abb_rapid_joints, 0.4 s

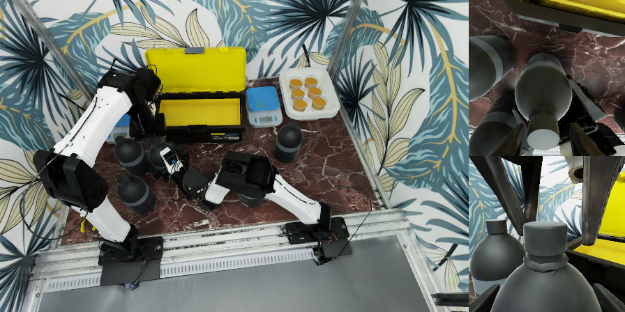R joints 68 139 68 84 32 -8, 290 192 132, 80 57 19, 58 -81 0, 88. L joints -22 98 99 -88 1 -27, 293 189 203, 3 -3 -100, 9 -100 3, 44. Camera -181 -28 852, 51 -4 -86, -10 -99 -2
T_ROB_R: MoveAbsJ [68.0,139.1,68.5,84.4,32.5,-7.8], vmax, fine, tool0;
T_ROB_R: g_MoveTo 88.5;
T_ROB_L: MoveAbsJ [-21.9,97.8,99.2,-87.9,0.7,-26.8], vmax, fine, tool0;
T_ROB_L: g_MoveTo 44.0;

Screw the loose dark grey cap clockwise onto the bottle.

T_ROB_R: g_MoveTo 84.4;
T_ROB_L: MoveAbsJ [-21.7,99.5,100.3,-89.5,-0.1,-90.5], vmax, fine, tool0;
T_ROB_L: g_MoveTo 43.9;
